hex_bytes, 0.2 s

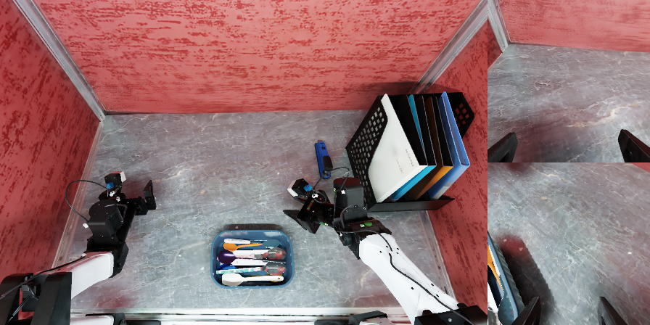R 146 747 270, -66 61 44, 56 1 83, 48. L -320 764 337, 0 34 94, 100 -8 3, 90. Camera 871, 1 88 48, 100 -1 0

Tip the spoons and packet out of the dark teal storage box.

85B71789D9777897348D3800800800800800800000
